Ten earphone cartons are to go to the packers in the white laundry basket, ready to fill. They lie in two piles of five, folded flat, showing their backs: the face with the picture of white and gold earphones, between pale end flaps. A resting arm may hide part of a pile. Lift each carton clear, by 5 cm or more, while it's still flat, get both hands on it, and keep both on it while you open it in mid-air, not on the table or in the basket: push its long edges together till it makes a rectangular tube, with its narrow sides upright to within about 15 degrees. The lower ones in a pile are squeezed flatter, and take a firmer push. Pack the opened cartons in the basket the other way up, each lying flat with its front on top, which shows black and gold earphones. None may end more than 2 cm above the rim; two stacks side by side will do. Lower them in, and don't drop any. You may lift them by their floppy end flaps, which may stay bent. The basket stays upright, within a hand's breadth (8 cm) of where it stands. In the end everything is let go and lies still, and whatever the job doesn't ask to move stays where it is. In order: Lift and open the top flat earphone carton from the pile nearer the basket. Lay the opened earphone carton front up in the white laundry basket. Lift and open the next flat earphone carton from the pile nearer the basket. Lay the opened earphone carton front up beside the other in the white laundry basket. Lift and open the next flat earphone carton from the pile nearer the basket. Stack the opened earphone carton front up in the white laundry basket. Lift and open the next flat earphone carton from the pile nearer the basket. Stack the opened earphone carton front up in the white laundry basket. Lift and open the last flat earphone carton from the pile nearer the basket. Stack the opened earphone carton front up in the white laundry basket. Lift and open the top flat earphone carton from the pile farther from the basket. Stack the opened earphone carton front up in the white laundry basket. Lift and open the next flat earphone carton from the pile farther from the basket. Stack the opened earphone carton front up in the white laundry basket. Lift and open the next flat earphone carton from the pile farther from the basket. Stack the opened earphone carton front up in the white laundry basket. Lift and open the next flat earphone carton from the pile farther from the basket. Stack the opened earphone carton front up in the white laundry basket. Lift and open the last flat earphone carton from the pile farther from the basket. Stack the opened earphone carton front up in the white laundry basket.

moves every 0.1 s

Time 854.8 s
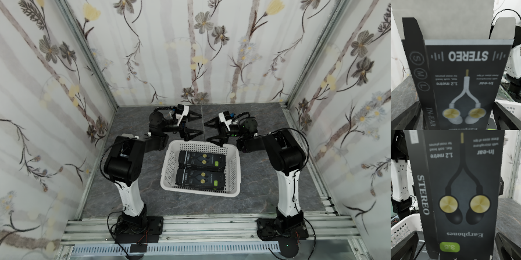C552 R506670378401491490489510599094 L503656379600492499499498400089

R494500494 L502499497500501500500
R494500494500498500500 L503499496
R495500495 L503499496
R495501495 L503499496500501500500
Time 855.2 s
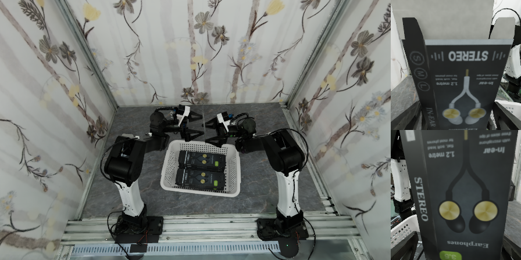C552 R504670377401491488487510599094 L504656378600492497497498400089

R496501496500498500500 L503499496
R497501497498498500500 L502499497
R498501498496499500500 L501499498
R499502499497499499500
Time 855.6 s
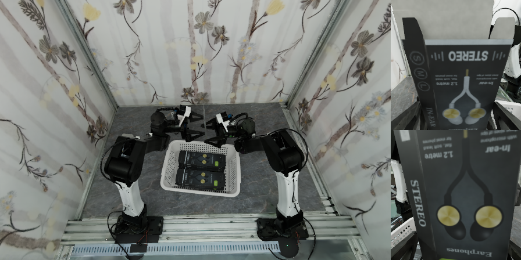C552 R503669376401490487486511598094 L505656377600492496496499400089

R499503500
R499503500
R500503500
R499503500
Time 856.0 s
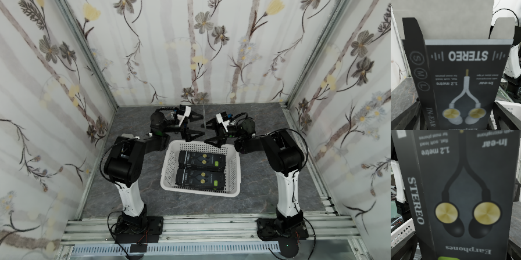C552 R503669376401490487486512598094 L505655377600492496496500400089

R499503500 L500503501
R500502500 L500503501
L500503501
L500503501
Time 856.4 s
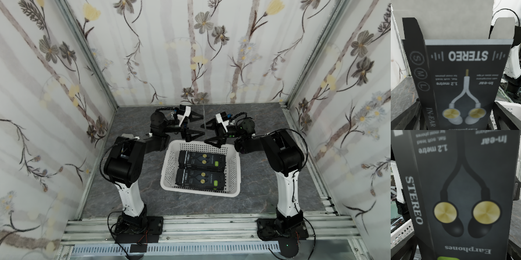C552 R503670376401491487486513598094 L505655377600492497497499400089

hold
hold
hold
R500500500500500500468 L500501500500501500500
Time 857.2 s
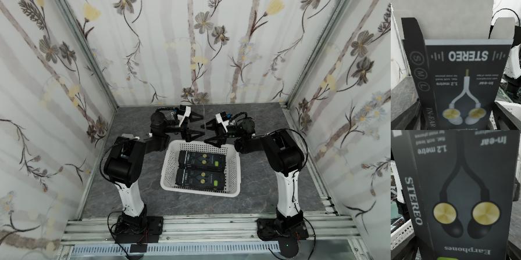C552 R503670376401491487486514598090 L505655377600492497497498400088

R498500498507500501490 L502500499500501500483
R498500498506500501490 L502500499500501500483
R498500498506500501490 L502500499
R498500498505500501490
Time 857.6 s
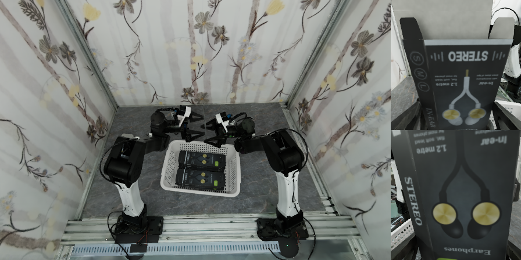C552 R503670376401491486485512598082 L505656377600492496496499400082

R498500498505500501490
R498500499503500501488 L501500500499501500495
R499500500502501501491
R499500500502501501491
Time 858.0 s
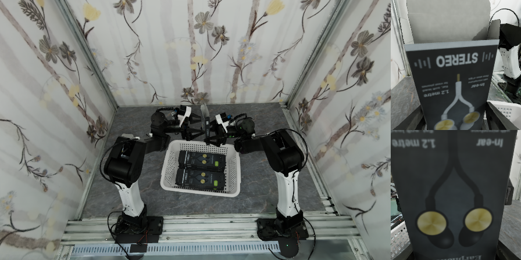C552 R503670375401491486485509598071 L505655377600492496496498400071

R499500500501501501491
hold
hold
hold
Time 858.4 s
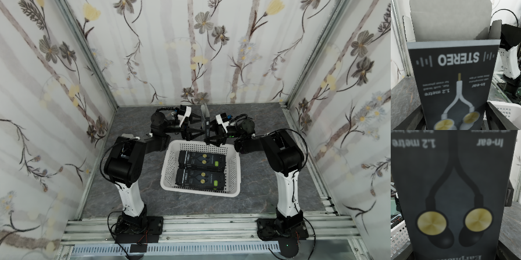C552 R503669375401491486485507599071 L505655377600492496495498400071

hold
L500502501
R499502500 L500502501
R499502500 L500502501
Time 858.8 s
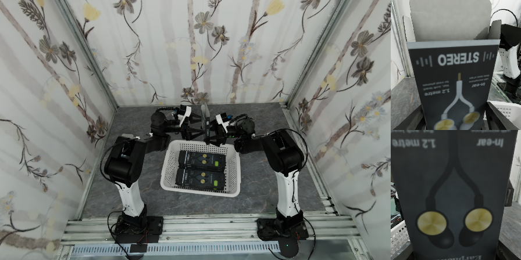C552 R503669375401490486485507599071 L505655377600492495495499400071

R499502500 L499502501499499500524
R499502500 L499502501499499500524
R499501498 L490502501499499500513
R501500497498503498490 L480502501498498501500
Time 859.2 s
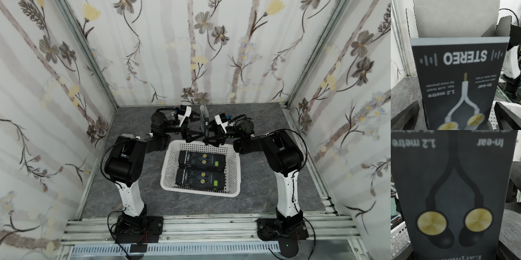C552 R502670374402490486485507599071 L505655377600492496495498400094

R500499493498504497490 L469505502495495502500
R499494489498506496490 L460509503491491504500
R498489487501506496490 L457510502489488505500
R499491486501507495490 L457508501490486505500
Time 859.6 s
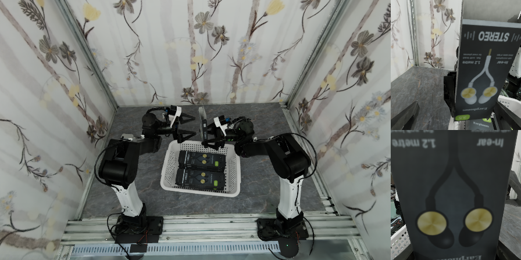C552 R501668370401493490490510599071 L493659380600496507507488401094

R500497490500506495490 L464508500493488505500
R501501490499506493490 L464515503492487505500
R502503490499506493490 L463520506492485506500
R502503488500505493490 L464520506492485505500
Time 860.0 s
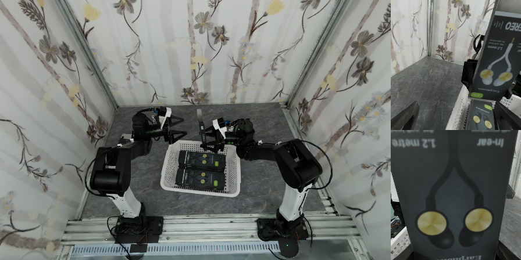C552 R500668366400498496496511599071 L481663382598502521521480404094

R502502487501504492490 L463520506493485506500
R502503486500504491490 L463521506494485506500
R503505486500504491490 L464522505494486507500
R504506485500503491490 L462523504493486507500
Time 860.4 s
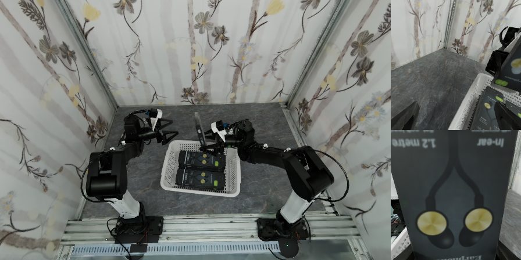C552 R499667362400506501501511599071 L469669387592509537538474411094

R505508485500503490490 L462524503493486508500
R505508485500502490490 L464523502494487508500
R505508484500502489490 L464523502493487509500
R506508483500502488490 L464522502493487510500
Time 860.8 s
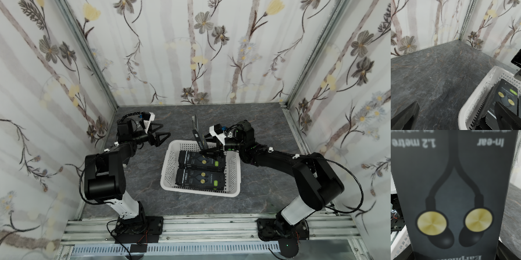C552 R500669358401515505506510599071 L457678389585520549553469421094

R506509484499502489490 L465518503494488510500
R507510483499501488490 L463516504494489511500
R507512483499501487490 L462516505493489512500
R507511483499500487490 L466517503493490511500
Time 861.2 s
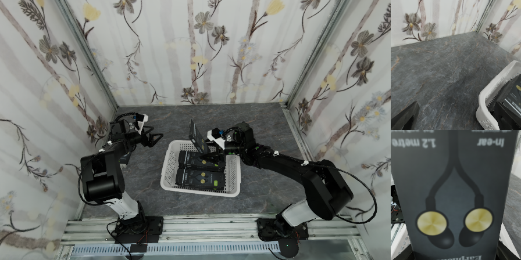C552 R500671354404525507510510599071 L447683391577531556564469430094

R508509483500500486490 L465522502490490511500
R508507483501500485490 L464526501488490511500
R507503486501500487490 L468522501489492510500
R507501487502499487490 L466521499488492512500
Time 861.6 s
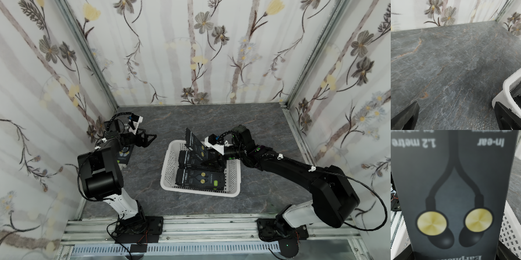C552 R502676348409542508513509599071 L435690393565547560576469443094

R508502487501499485490 L465522498487492513500
R507500489501499488490 L471518497489494510500
R507501488501499486490 L468520496486493511500
R509503487500499484490 L466523495484493512500
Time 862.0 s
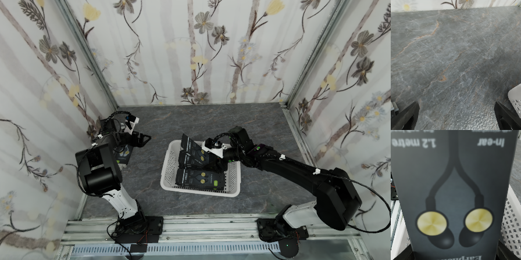C552 R503679345417555509515507599071 L426696394554561558583472453094

R509504487500498482490 L461523495481492515500
R511505487500498481490 L459524493480492516500
R512508488499498479490 L462523489478492515500
R512511488498498478490 L464523487478493515500
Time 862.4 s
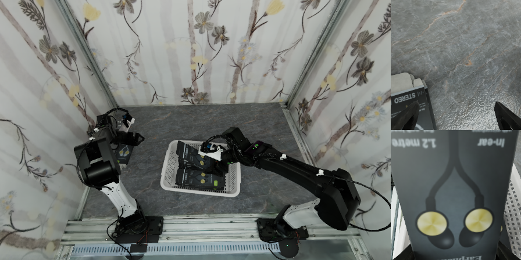C552 R505681342429570509515503599071 L414703395538578550591478465094

R512514490497498478490 L467521485478493514500
R513517491496498477490 L469519484478494513500
R514517492495498477490 L472517483478494512500
R513515493495498477490 L474515483479495511500
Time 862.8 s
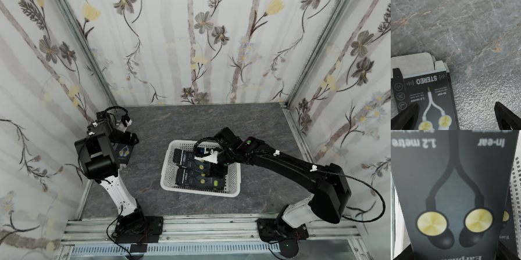C552 R507685340447584507514501599071 L404708394524591535595485474094

R513513493495498479490 L477513482480495510500
R513513493495498480490 L480512482481495509500
R513512493495498481490 L483510482482495509500
R511510494496498483490 L485509483483495508500
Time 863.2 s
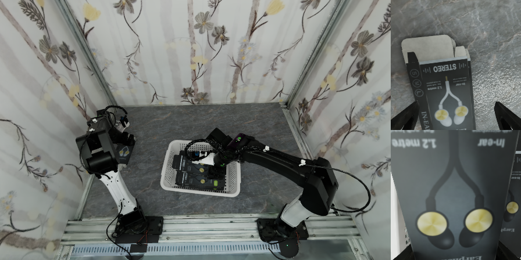C552 R509689339464593505513500599071 L397712392512597521598492480094

R509506495496498488490 L491506485487496505500
R508505495496499490490 L493505487488496504500
R507504495496499491490 L495505487488496504500
R504503495496499492490 L497503490490497503500
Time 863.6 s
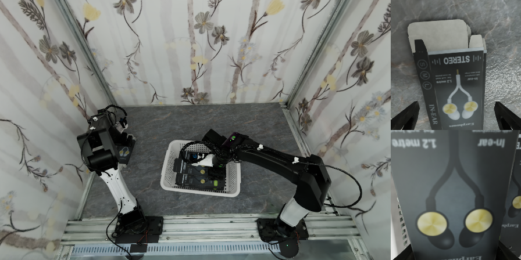C552 R511691338475597504512499599071 L394714391506599512599496484094

R504504495496499492490 L497504489490497503500
R504504495496499492490 L498505488490496503500
R504503495496500494490 L498504490491496503500
R503504495497500494490 L499505490491496503500
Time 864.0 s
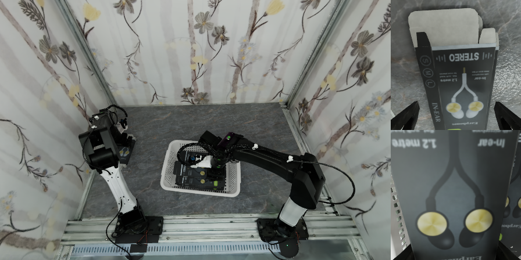C552 R511693338481598504511498599071 L392715389501600505599499486094

R503504494497500494490 L500505491492496503500
R502503495497501496490 L500503492493496502500
R502501496496501497490 L501502492495497501500
R502500497496502498490 L502500493496498500500
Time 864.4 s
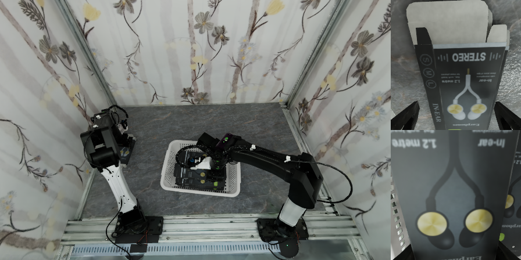C552 R512694337485599505510497599071 L392717389498600501599502488094

R502499497496502499490 L503499493497498499500
R501499497496502499490 L503499493497498499500
R501499496496501500490 L503499493497499499500
R500499497496501500490 L503499494
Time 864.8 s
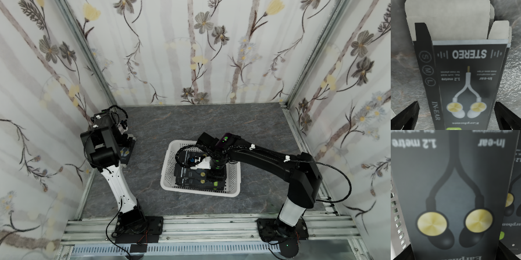C552 R512694337486599504511497599071 L392717388499600500599501489094

R500500497496501500490 L502499496
R500500498497501501490 L502499498
R500500498
hold
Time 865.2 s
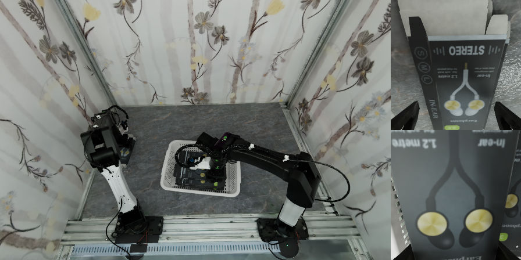C552 R512694336486599502511500599071 L392717387499600498599501489094

hold
hold
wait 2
R502507500 L500500501500499500500
R502512500
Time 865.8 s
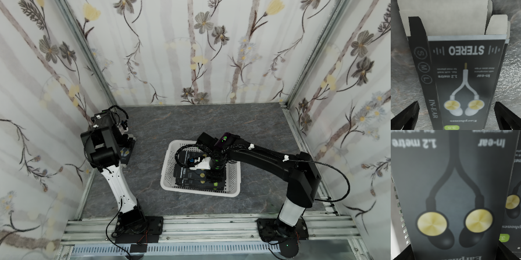C552 R512695336486599501511501599071 L392717387499600498599501489094

R501515500 L500501500500498499500
R499512502 L500504500
R497510503 L500507500
R497510503 L500509500
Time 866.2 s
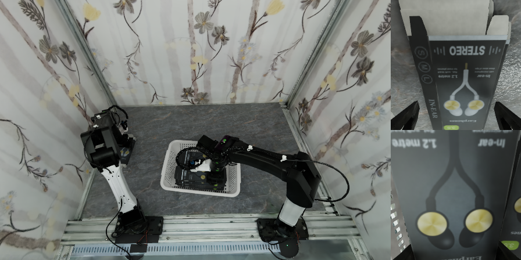C552 R512698336487599500511501599071 L392717387499600498600501490094

R498510502 L500511500
R499511502 L501511500
R499512502 L501511499
R499509502 L501510498
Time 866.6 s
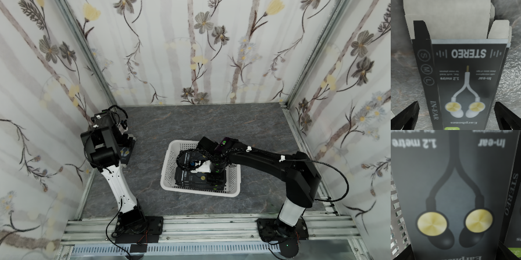C552 R512701336486599501511501599071 L392717388499600500600501490094

R498506502 L502510497
R498504502 L502510497
R499504502 L502511497
R499504501 L501509498
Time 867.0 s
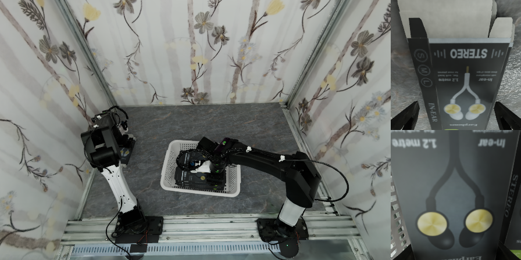C552 R512701336486599501511500599071 L392718387499600499600501491094

R499504501 L501506499
R500504501 L500502500
R500504500
R501503500
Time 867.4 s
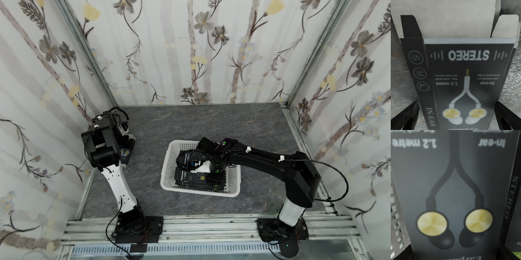C552 R512701336485599501511500599071 L392720387500600498600500491094

R501502500
hold
hold
hold
R500500501500499499514 L500499500500500500493
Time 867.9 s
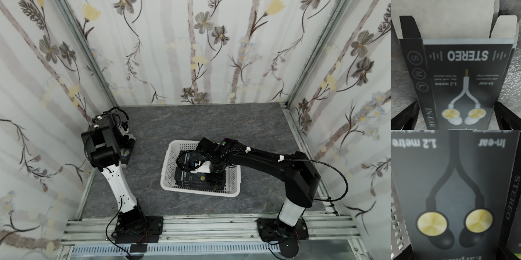C552 R512702336486599501511500599072 L393720387500600498600500491093

R500500501500500499510 L500499500500500500493
R500500501500500499506
hold
R500497501
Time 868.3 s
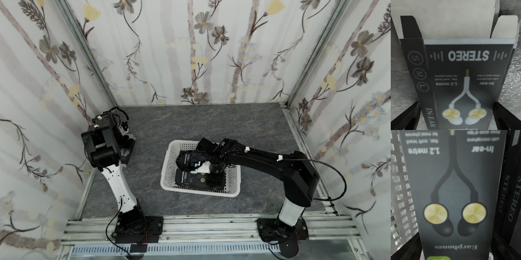C552 R512702336486599501511501599080 L393720387500600498600500491089

R500497501
R499497501
R499489501
R499481501
R499475502501500503500 L501491500501500500500
R501473501501500506500 L501483500502501499500
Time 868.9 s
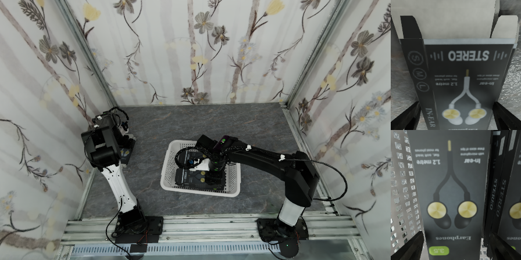C552 R511698337485599502511500599080 L393720387500600498600500491089

R501477504502501512500 L508473502508503496500
R498477507503501518500 L515462504513505493500
R495480509504501520515 L522453507517507493500
R492485510504500520515 L525450509519508494500
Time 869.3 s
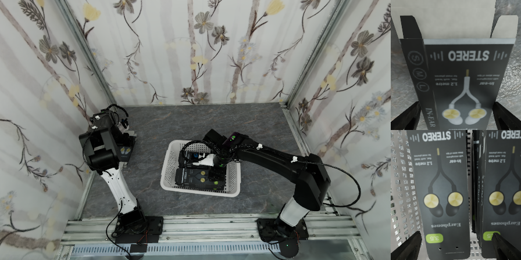C552 R512693340474596504516500599090 L397711388506600507599495488089

R489489510504499519509 L528452510519509494500
R489491506503498515500 L521467509515507496500
R489488507503498515500 L525468510514508495500
R489486508504498517500 L528467511515508495500
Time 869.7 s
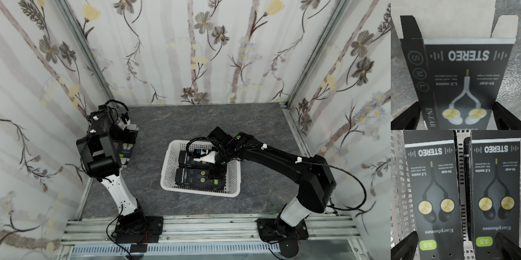C552 R511692343463593506518501598094 L404702388512598518598491483089

R490486510504498518500 L532461511517509495500
R492487508504498515500 L526464510515508496500
R489486509505498516500 L528463510516508496500
R489486509505498517500 L529464510516508495500
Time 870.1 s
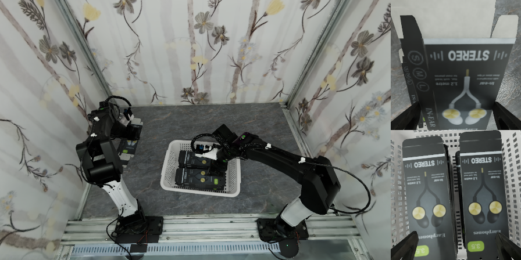C552 R510691347453588508520501598094 L412693390519594528596488476089

R491485510505498518500 L534462509517509494500
R491484509505498516500 L528466509515508495500
R490483509505498517500 L529465509516508494500
R490483509505497518500 L532465509517508493500
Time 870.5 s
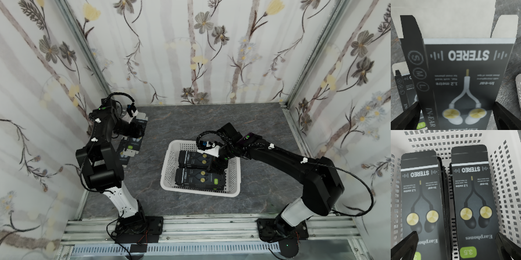C552 R509690350443582510521502598094 L420685391526589537594486468089

R491482511505498519500 L538462508518509492500
R492483508505498516500 L530467508516507494500
R490481508506497517500 L531465508516507493500
R490480509506497519500 L532466508517508492500
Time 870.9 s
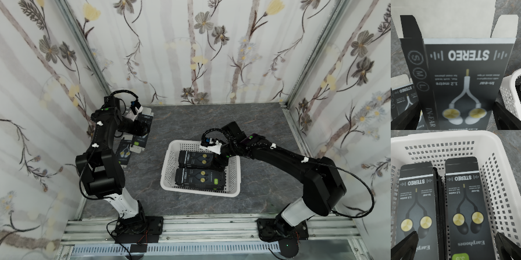C552 R509688354434574512521503598094 L429678391535583544590483460089

R492480512506498520500 L537465507517509490500
R492479513505498521500 L541462506519510489500
R491476514506498522500 L543459507520511488500
R491477512505497522500 L540462506519510489500
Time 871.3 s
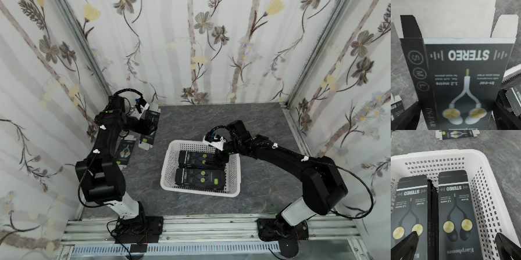C552 R508686359424563515522504597094 L441671391546573550585480451089

R492478512505497522500 L541462506520511488500
R492479513505497523500 L543463504521512486500
R492482511504497520500 L537466504519511488500
R493483512503496521500 L539464503520512487500
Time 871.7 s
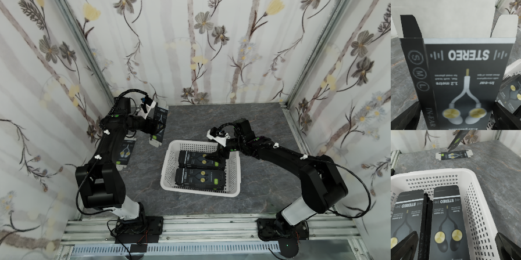C552 R508682364414549516522506597094 L452666391559561552577476441089

R494483513503496522500 L542462503522513486500
R495485510503496519500 L536467502519511488500
R496484509504495519500 L539466501520512486500
R496481510505494520500 L541464500522514485500
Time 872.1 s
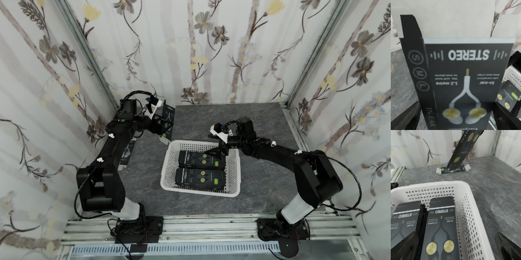C552 R507680369407534516520509598094 L463662390571548551568474431089

R497484507504495516500 L533468499520511487500
R499485507504495516500 L535467498521513486500
R499483506504494517500 L537465497522514485500
R501483508505494518500 L542466494523517484500
